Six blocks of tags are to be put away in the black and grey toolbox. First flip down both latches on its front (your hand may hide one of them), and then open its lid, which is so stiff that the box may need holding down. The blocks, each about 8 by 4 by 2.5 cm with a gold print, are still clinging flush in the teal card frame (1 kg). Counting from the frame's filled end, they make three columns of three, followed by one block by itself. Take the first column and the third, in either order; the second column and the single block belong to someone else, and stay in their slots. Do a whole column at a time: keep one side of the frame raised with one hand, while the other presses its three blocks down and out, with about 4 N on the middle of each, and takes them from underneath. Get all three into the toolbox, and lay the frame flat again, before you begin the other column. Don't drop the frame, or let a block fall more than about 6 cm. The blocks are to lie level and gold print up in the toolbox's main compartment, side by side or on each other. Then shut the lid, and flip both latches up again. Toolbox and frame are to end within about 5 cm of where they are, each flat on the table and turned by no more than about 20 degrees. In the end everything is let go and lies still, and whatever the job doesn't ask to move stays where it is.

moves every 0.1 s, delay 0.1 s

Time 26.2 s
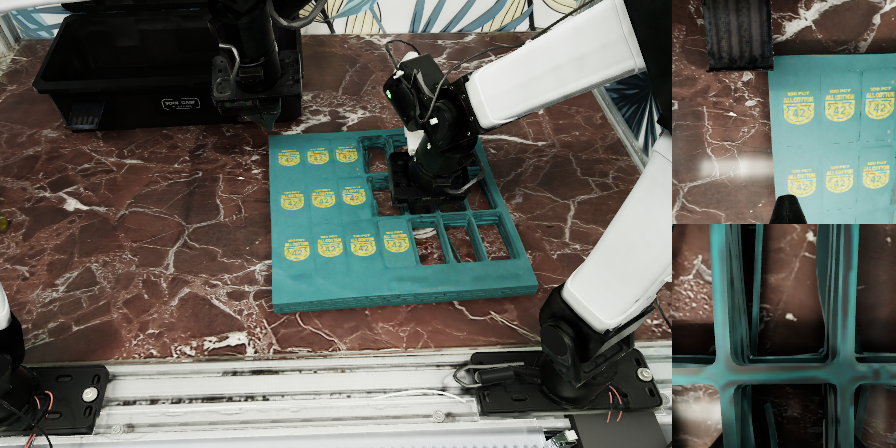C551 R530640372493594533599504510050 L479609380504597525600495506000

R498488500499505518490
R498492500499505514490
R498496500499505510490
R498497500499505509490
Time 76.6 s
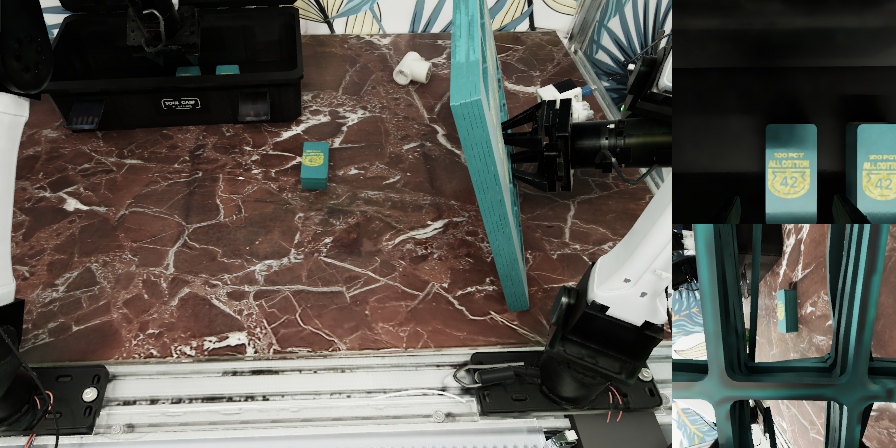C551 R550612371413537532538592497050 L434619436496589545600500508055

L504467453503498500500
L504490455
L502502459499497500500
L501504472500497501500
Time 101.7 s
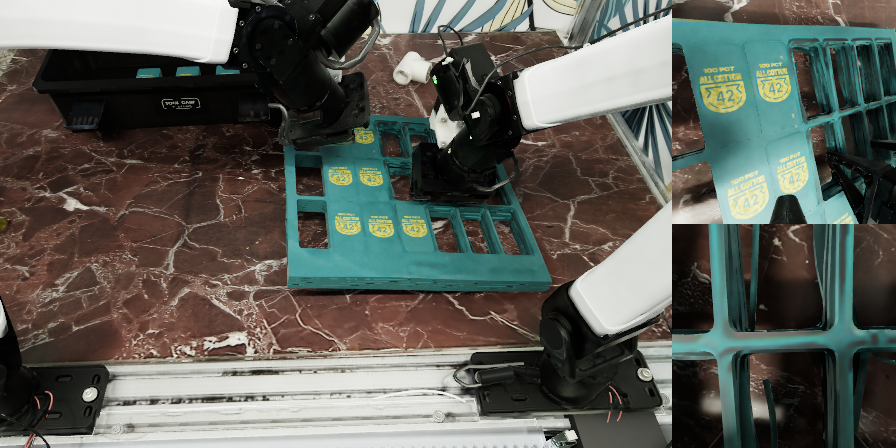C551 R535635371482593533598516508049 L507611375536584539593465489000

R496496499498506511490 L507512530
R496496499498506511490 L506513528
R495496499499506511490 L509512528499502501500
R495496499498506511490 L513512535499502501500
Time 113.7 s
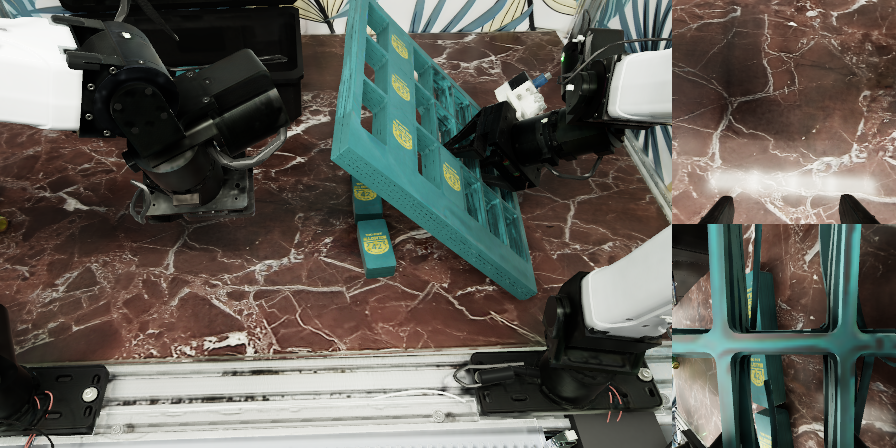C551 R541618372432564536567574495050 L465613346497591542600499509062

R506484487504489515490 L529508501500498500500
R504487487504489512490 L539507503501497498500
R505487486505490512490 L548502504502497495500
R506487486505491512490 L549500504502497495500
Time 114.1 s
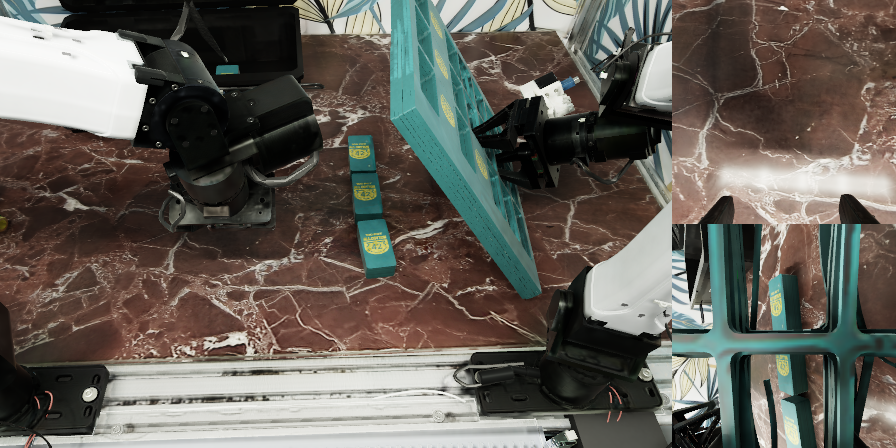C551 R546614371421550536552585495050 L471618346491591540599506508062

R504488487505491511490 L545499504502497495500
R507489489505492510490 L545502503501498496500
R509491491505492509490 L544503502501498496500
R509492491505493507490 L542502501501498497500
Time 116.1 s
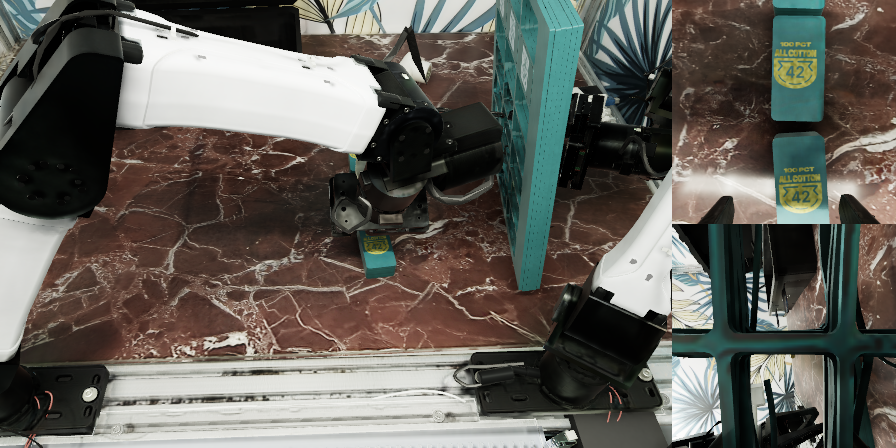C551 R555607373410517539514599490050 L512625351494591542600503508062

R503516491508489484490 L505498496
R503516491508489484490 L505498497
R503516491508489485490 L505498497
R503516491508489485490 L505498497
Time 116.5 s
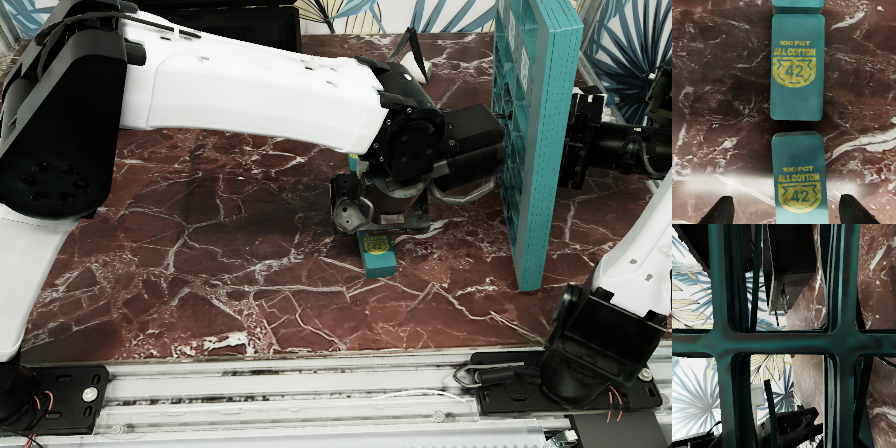C551 R555607373410517539514599491050 L512625351494591541600503508062

R503516491508489485490 L504499497
R502516491508489485490 L503500498
R502516491508490485490
R502515491508490485490
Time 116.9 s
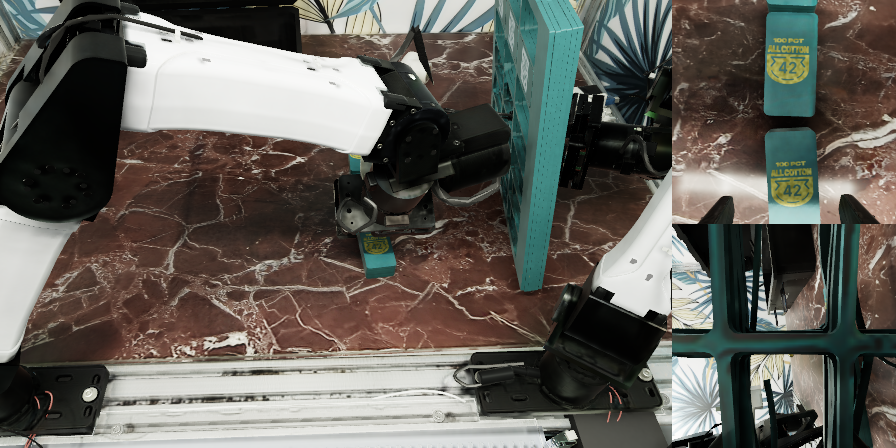C551 R556607373409517539515598491050 L513625350495591542600502509062

R502515491508490485490
R502515491508490485490
R502515491508490485490
R502515491508490485490 L502514502500498500500
R502515491508490485490 L504527504500496500500
R502515491508490485490 L504534505500496499500
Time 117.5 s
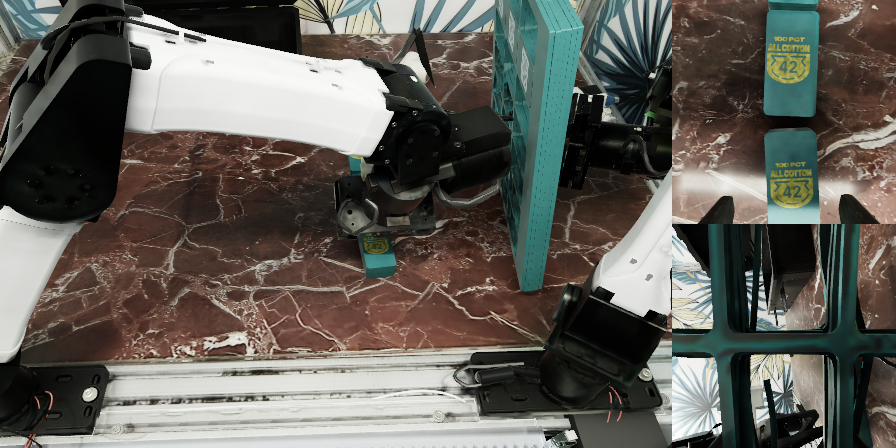C551 R556607373409517539515598491050 L514626350494591541599502510062

R502515491508490485490 L503533505500497499500
R502515491508490485490 L501526504
R502515491508490485490 L501522504
R502516491508490485490 L500517503
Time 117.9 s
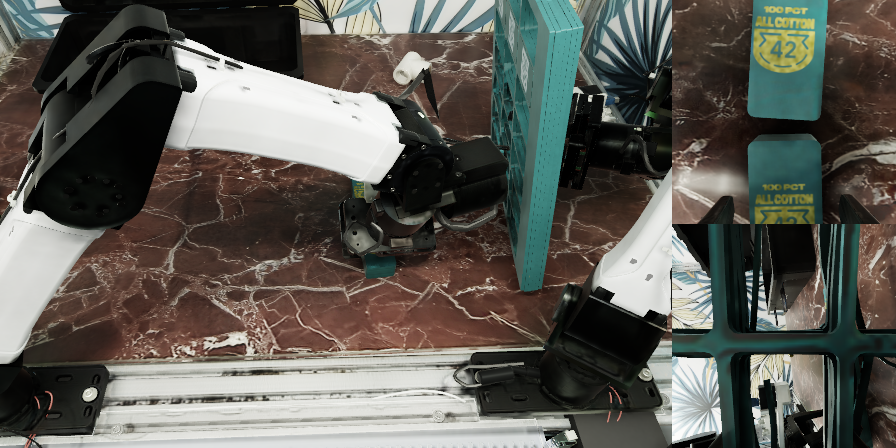C551 R556607373409517539515598491050 L515635350493591541599502512062

R502515491508490485490 L498512503
R502515491508490485490 L498508503
R502515491508490485490 L497506503
R502515491508490485490 L496505502
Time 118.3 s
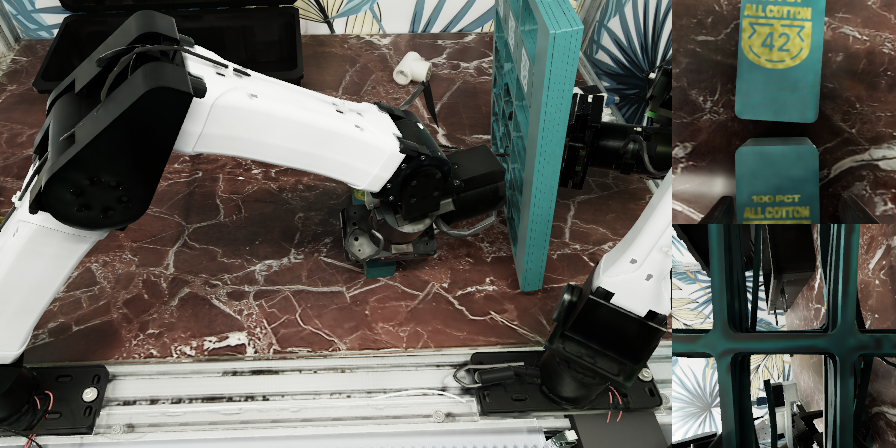C551 R556607373409517539515598491050 L516637351494591541599501512062

R502516491508490485490 L496505502
R502515491508490485490 L496505501500499501463
R502515491508490485490 L497503502500499500463
R502515491508490485490 L498502502500499500480
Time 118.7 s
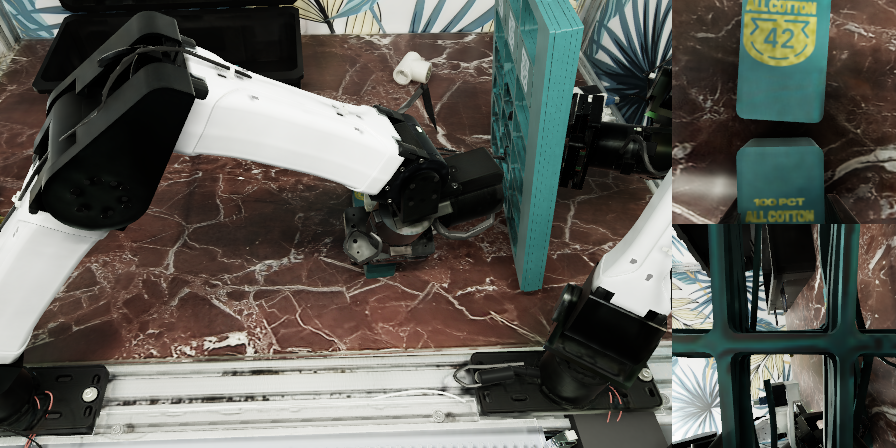C551 R556607373409517539515598491050 L515638350493591541599502512041

R502515491508490485490 L499501501500499500488
R502515491508490485490 L499501501500499500488
R502515491508490485490 L499502501500499500488
R502515491508490485490 L498480501
R502515491508490485490 L497458501
R502515491508490485490 L494437502
R502515491508490485490 L493418501
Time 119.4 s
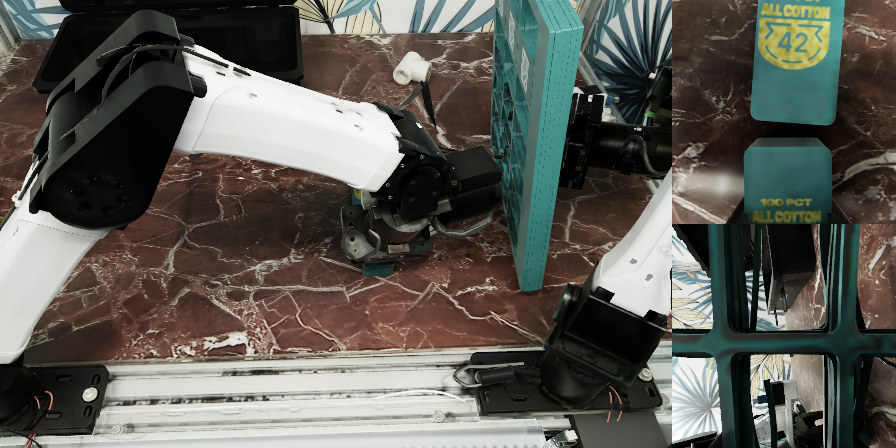C551 R556607373409517539515598491050 L514636351491591541599504514038

R502515491508490485490 L494429499501501497490
R502515491508490485490 L495445497501502497490
R502515491508490485490 L495466496
R502515491508490485490 L496478496
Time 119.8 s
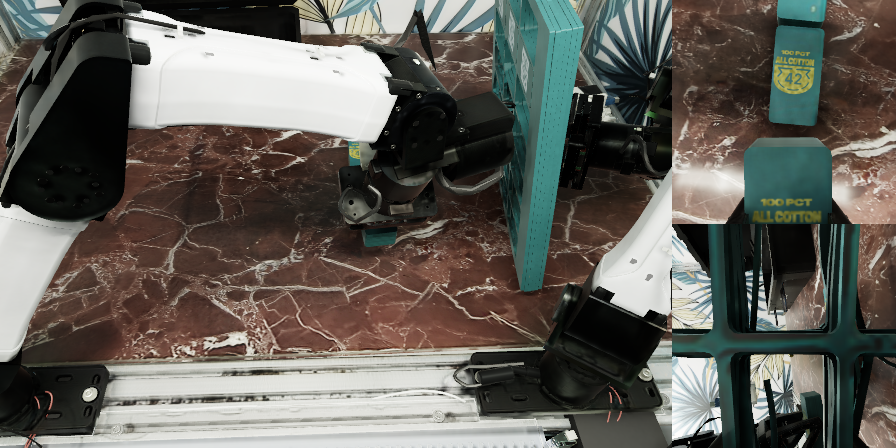C551 R556607373409517539515598491050 L513622352492591541599502514038

R502515491508490485490 L499480497
R502515491508490485490 L501480497
R502515491508490485490 L502480498501502497490
R502515491508490485490 L503481499501501497490
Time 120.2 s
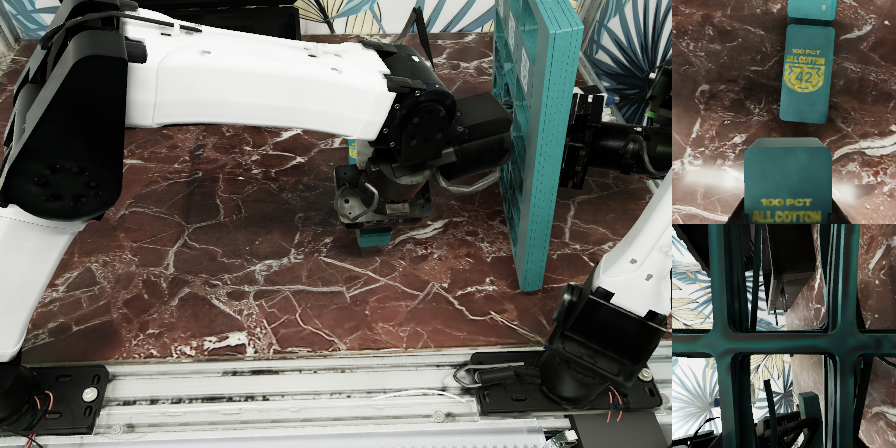C551 R556607373409517539515598491050 L511621351490591541599504514038

R502515491508490485490 L503486500
R502515491508490485490 L502494500
R502515491508490485490 L500502499
R502515491508490485490 L499505499
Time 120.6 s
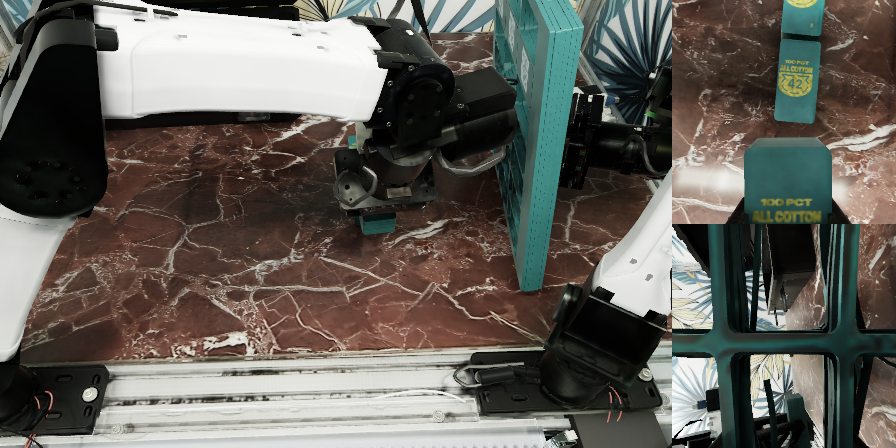C551 R556607373409517539515598491050 L512616352494591542599500514038

R502515491508490485490 L500505499
R502515491508490485490 L500504499
R502515491508490485490 L500504499
R502515491508490485490 L500504499
R502515491508490485490 L500504499
R502515491508490485490 L500504499
R502515491508490485490 L500504499
R502515491508490485490 L500504499
R502515491508490485490 L500504499
R502515491508490485490 L500504499
R502515491508490485490 L500504499
R502515491508490485490 L500504499
R502515491508490485490 L500504500
R502515491508490485490 L500503500
R502515491508490485490 L500503500
R502515491508490485490 L500503500
R502515491508490485490
R502515491508490485490
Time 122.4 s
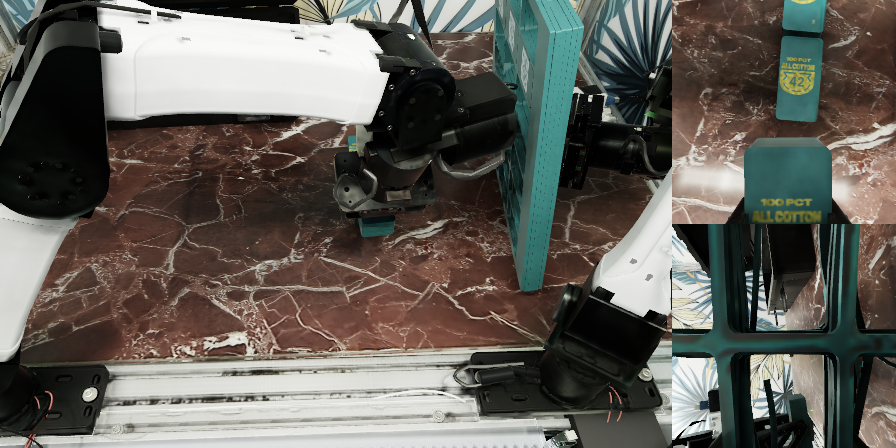C551 R556607373409517539515598491050 L512617351493591541599502514038

R502515491508490485490
R502515491508490485490
R502516491508490485490
R502515491508490485490 L488482507500502500490
R502515491508490485490 L476465513500504501490
R502515491508490485490 L468463524501505500490
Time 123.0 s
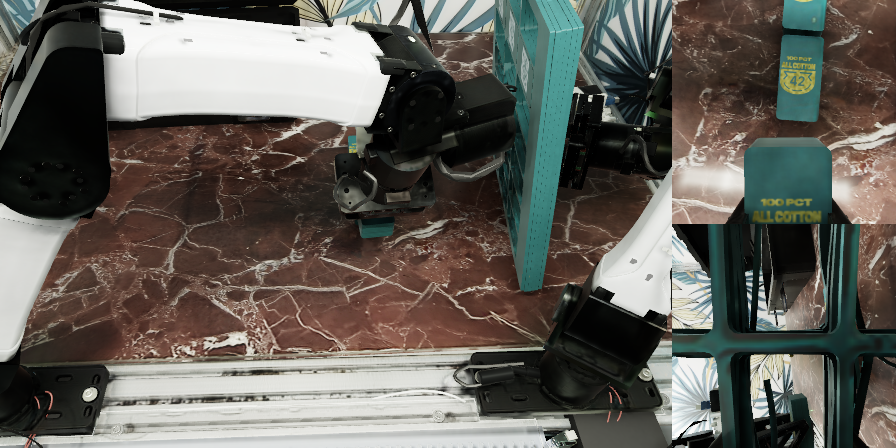C551 R556607373409517539515598491050 L511617351492591541599503512038

R502515491508490485490 L466459534503504496490
R502515491508490485490 L469465538504504494490
R502516491508490485490 L473474537504504495490
R502515491508490485490 L475482535503505496490
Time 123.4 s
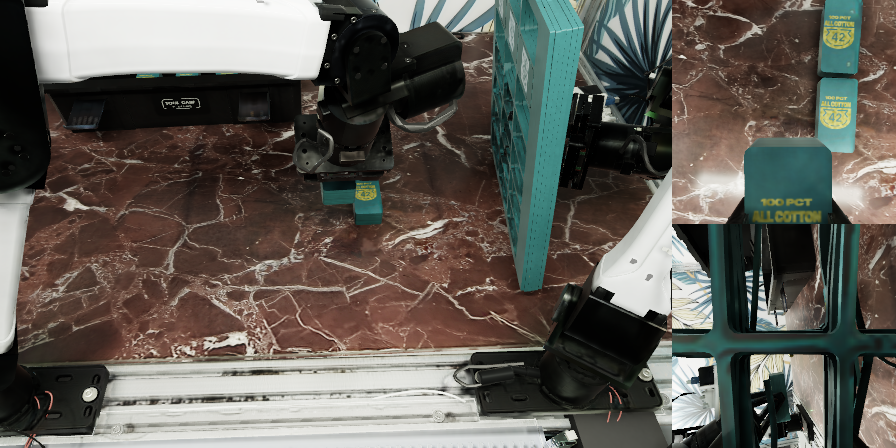C551 R556607373409517539515598491050 L499611360491590542599505511038

R502515491508490485490 L475484535503505496490
R502515491508490485490 L485483524503505495490
R502515491508490485490 L484479526504504494490
R502515491508490485490 L482479528504504494490
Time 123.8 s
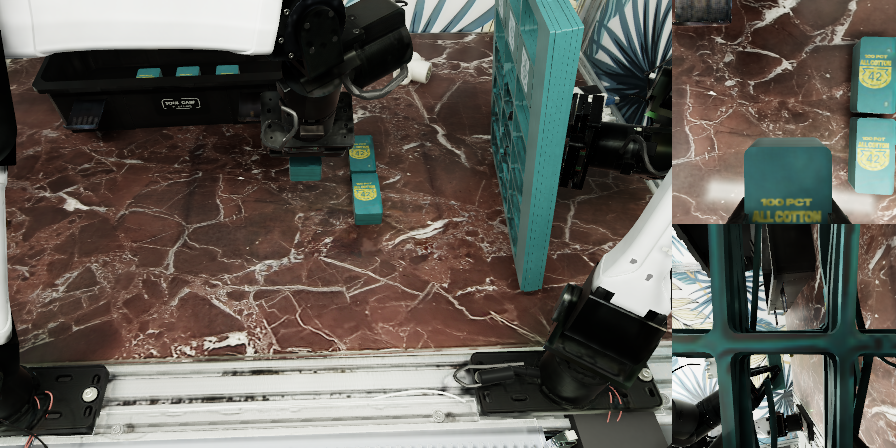C551 R556607373409517539515598491050 L490611370490590542599507509038

R502515491508490485490 L476480532504504494490
R502515491508490485490 L482480526504503494490
R502515491508490485490 L482480527504503494490
R502515491508490485490 L483480528504504494490
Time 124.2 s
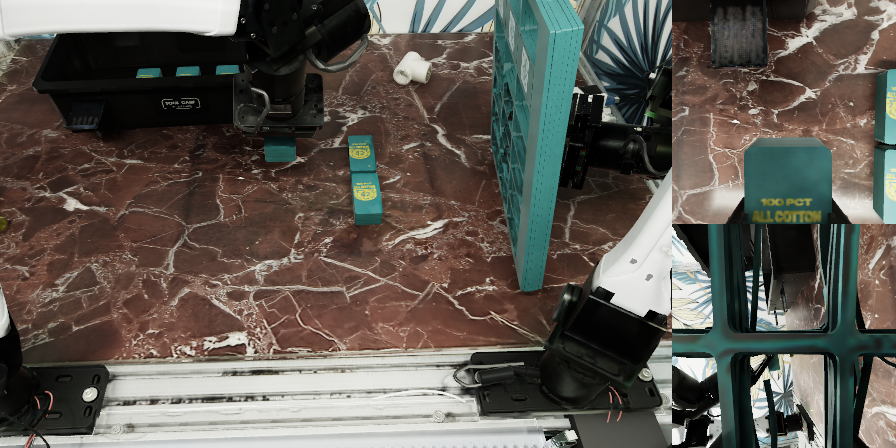C551 R556607373409517539515598491050 L482610377491590543599506508038

R502515491508490485490 L478481532504504494490
R502515491508490485490 L482480526505503495490
R502515491508490485490 L481479527505503495490
R502515491508490485490 L482479528506504495490
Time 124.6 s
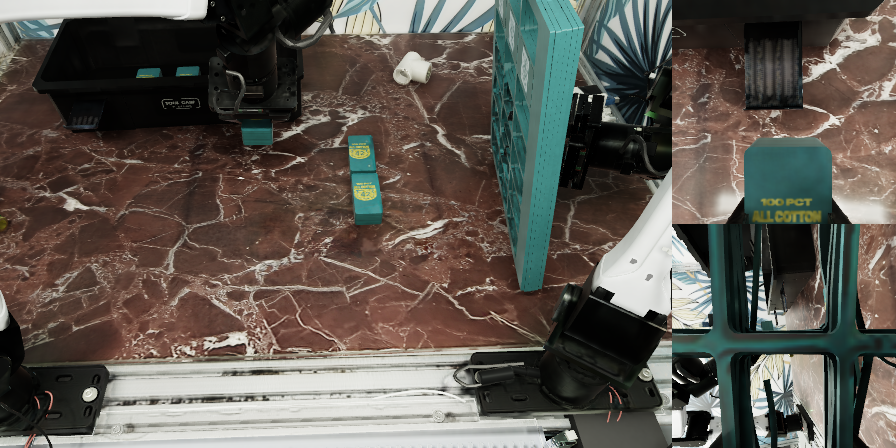C551 R556607373409517539515598491050 L474610385491590543600506507038

R502515491508490485490 L477479533506504494490
R502515491508490485490 L482480527506503494490
R502515491508490485490 L483479529506503494490
R502515491508490485490 L485479531506503495490
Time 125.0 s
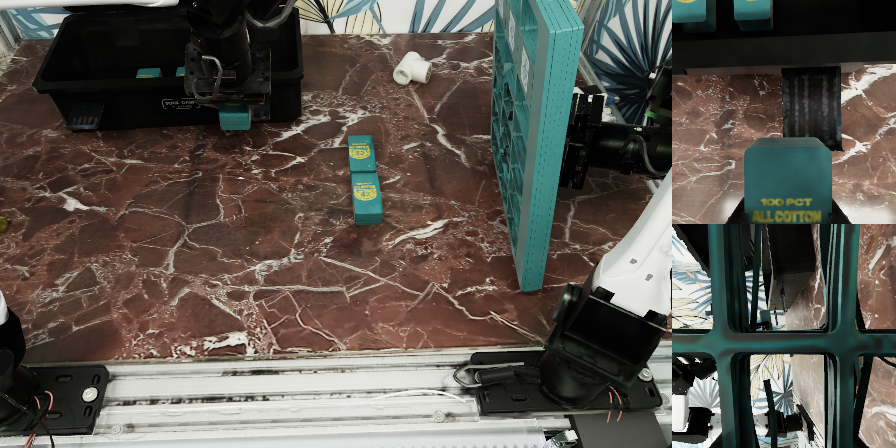C551 R556607373409517539515598491050 L465611392491590543600507507038

R502515491508490485490 L482479536506503495490
R502515491508490485490 L481479545506502495490
R502515491508490485490 L484482551506501495490
R502515491508490485490 L489487550506502496490
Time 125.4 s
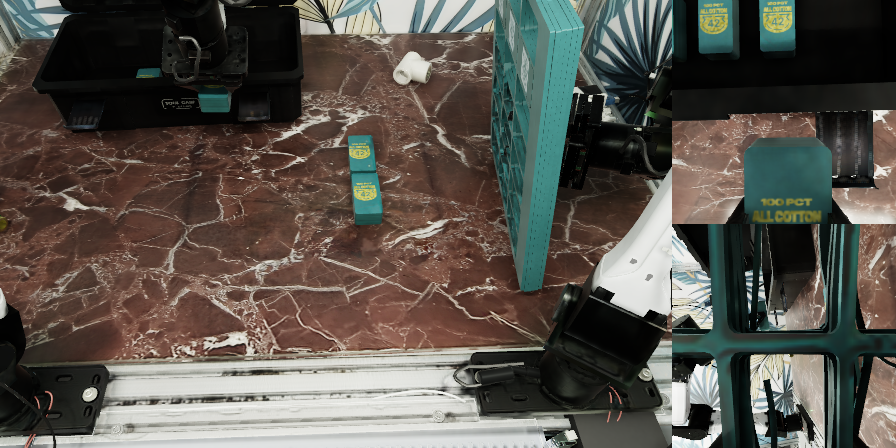C551 R556607373409517539515598491050 L457608401492589544600506506038

R502515491508490485490 L494492548504502497490
R502515491508490485490 L496492549504502497490
R502515491508490485490 L498490549504502497490
R502515491508490485490 L498493547503502496490
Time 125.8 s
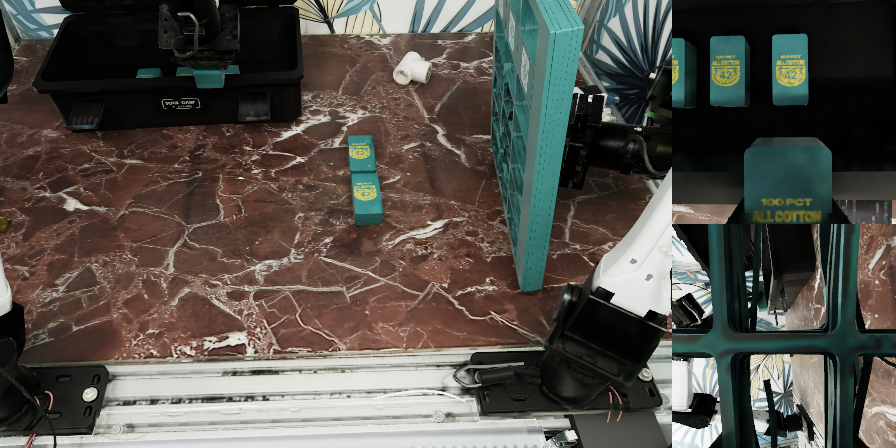C551 R556607373409517539515598491050 L454609416492589546600505507038

R502515491508490485490 L498497545502501497490
R502515491508490485490 L499500545501501497490
R502515491508490485490 L500511539500501497490
R502515491508490485490 L500520533498501496490
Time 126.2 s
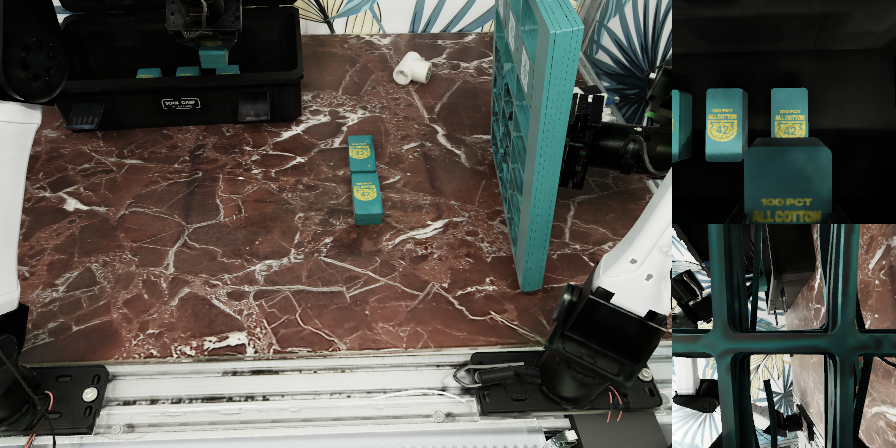C551 R556607373409517539515598491050 L453612430493588546600504508038

R502515491508490485490 L499524526497500496490
R502515491508490485490 L500515520498500496490
R502515491508490485490 L500512513499501497490
R502515491508490485490 L500507509500501497490
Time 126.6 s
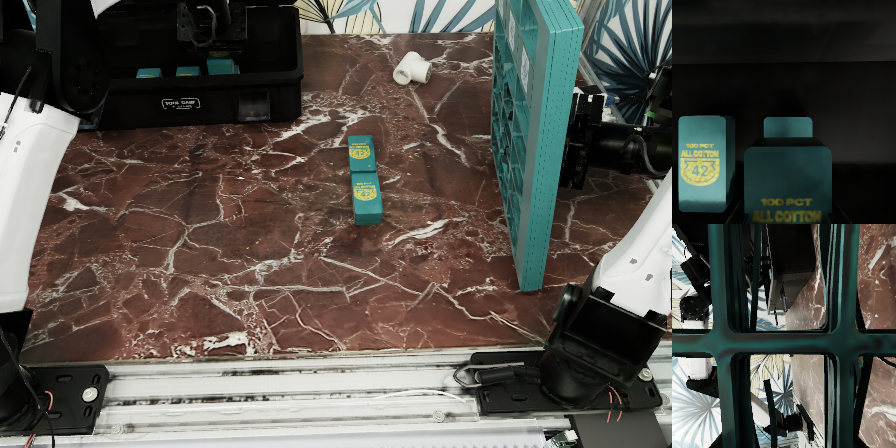C551 R556607373409517539515598491050 L452622437493591541600504508038

R502515491508490485490 L500505509501501497490
R502515491508490485490 L500506510502500497490
R502515491508490485490 L500505511502500496490
R502515491508490485490 L500503512503500496490
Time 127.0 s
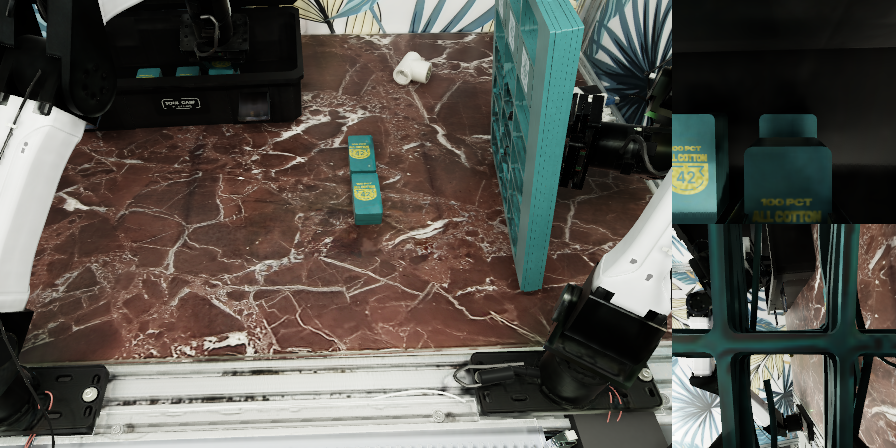C551 R556607373409517539515598491050 L453627437493592538600504507038

R502515491508490485490 L500502512503500496490
R502515491508490485490 L499503512503500497490
R502515491508490485490 L500503512503500497490
R502515491508490485490 L500503512503500497490
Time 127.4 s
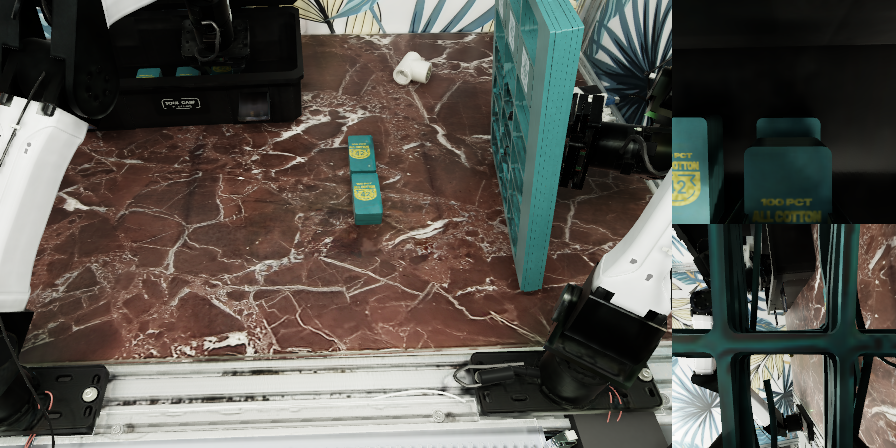C551 R556607373409517539515598491050 L452630437493593537600504508038

R502515491508490485490 L500499512504500496490
R502515491508490485490 L500498512504500496490
R502515491508490485490 L500498512504500496490
R502515491508490485490 L500499511504500497490
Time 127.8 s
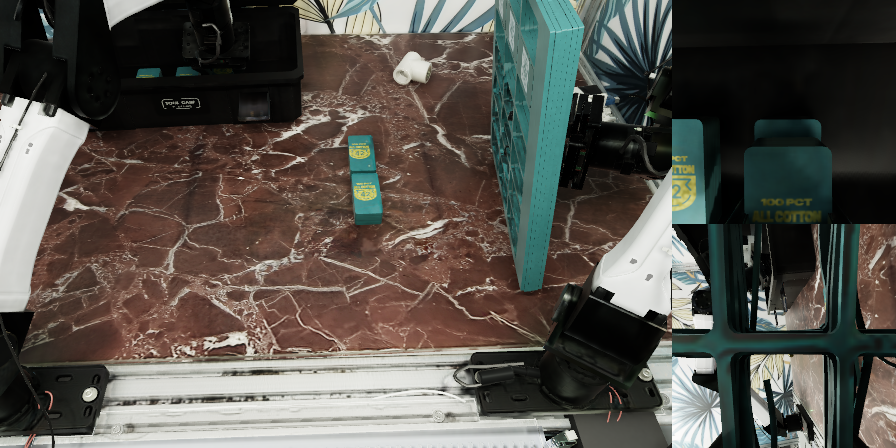C551 R556607373409517539515598491050 L452630437494592538600504508038

R502515491508490485490 L499498509503500497490
R502515491508490485490 L499498509503500497490
R502515491508490485490 L499498507502500498490
R502515491508490485490 L499499505
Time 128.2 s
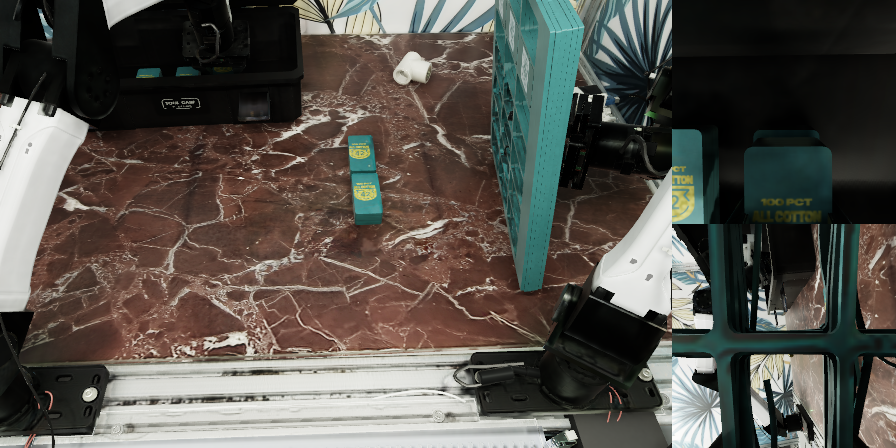C551 R556607373409517539515598491050 L452630439495592539600502508038

R502515491508490485490 L501499502
R502515491508490485490 L502498502
R502516491508490485490 L502498502
R502515491508490485490 L502497502
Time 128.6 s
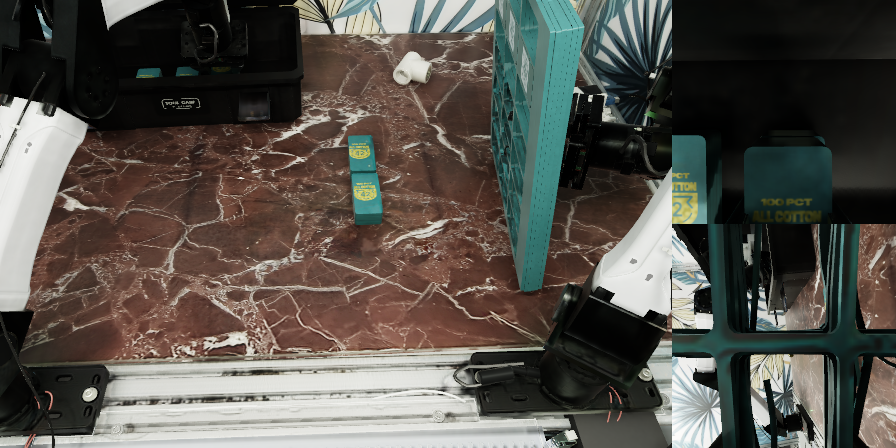C551 R556607373409517539515598491050 L452631440495592540600502508038

R502515491508490485490 L502498501
R502515491508490485490 L501498500
R502515491508490485490 L501498500
R502515491508490485490 L500498500
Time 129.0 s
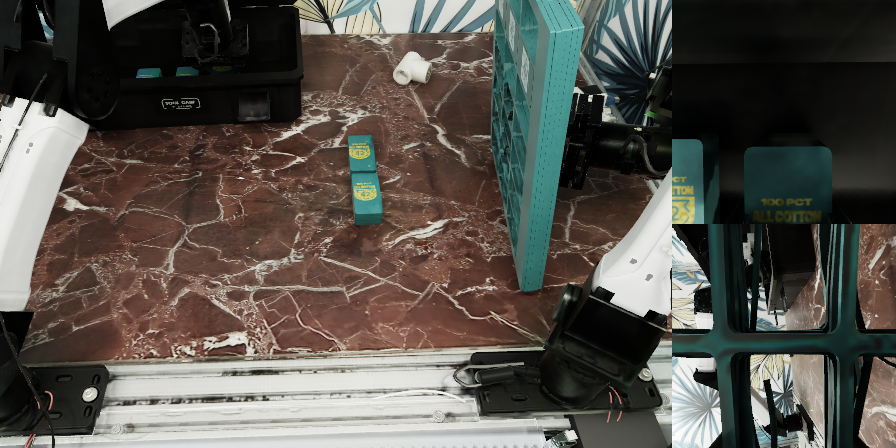C551 R556607373409517539515598491050 L452631440496592540600501508038

R502515491508490485490 L500498500
R502516491508490485490
R502515491508490485490
R502515491508490485490
R502515491508490485490 L500499499500500500518
R502515491508490485490 L500499499500500500518
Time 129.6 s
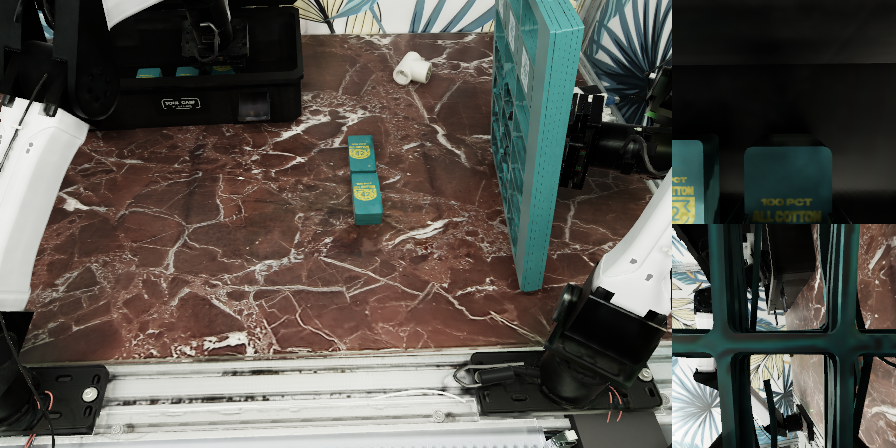C551 R556607373409517539515598491050 L452630440496591540600501508039

R502515491508490485490 L500499499500500500514
R502515491508490485490
R502515491508490485490
R502515491508490485490
R502516491508490485490 L498477498502500501500
R502515491508490485490 L497455496504499501500
R502515491508490485490 L499434490509499500500
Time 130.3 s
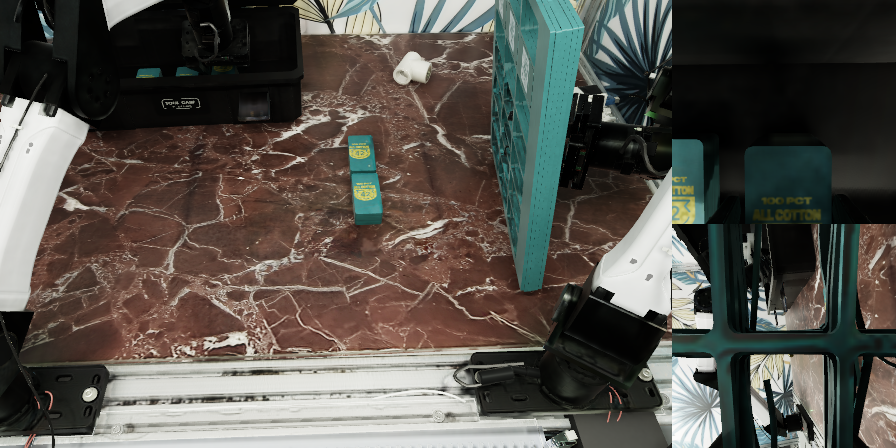C551 R556607373409517539515598491050 L452630440496592540600501508055

R502515491508490485490 L500415486515498499500
R502515491508490485490 L501426487514498499500
R502515491508490485490 L505443482512498499500
R502515491508490485490 L506469474507498499500
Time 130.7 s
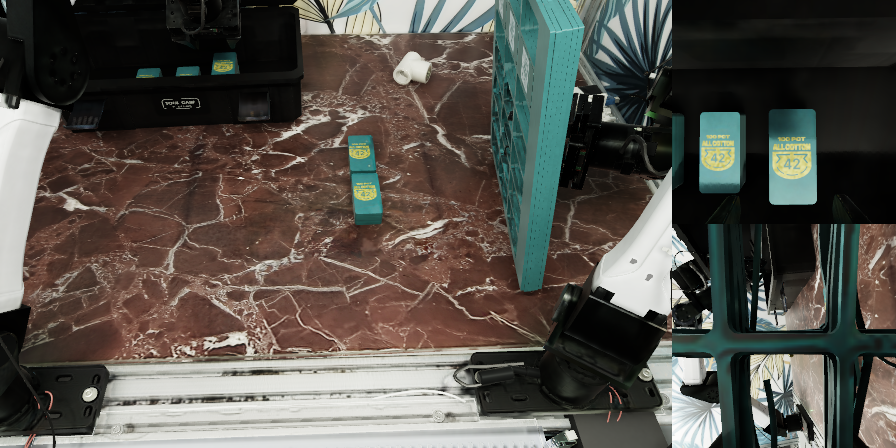C551 R556607373409517539515598491050 L452611435496588548600500507055

R502515491508490485490 L503489461501497500500
R502515491508490485490 L503491458501497499500
R502515491508490485490 L503484460503496498500
R502515491508490485490 L503481461504496498500
